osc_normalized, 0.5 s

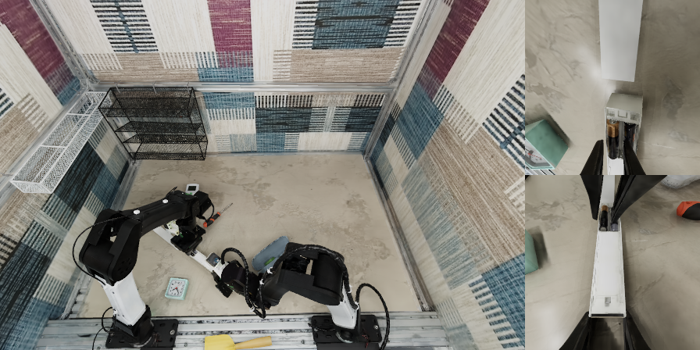R 180 100 13, 49 69 -54, 82 -58 0, 28. L 247 201 37, -21 14 -97, 79 -56 -25, 19. Camera -114 -61 890, 64 0 -77, -2 -100 -1

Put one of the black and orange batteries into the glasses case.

[0.000, 0.000, 0.000, 0.000, 0.000, 0.000, 0.77, 0.002, -0.005, 0.003, -0.004, 0.001, 0.003, 0.72]
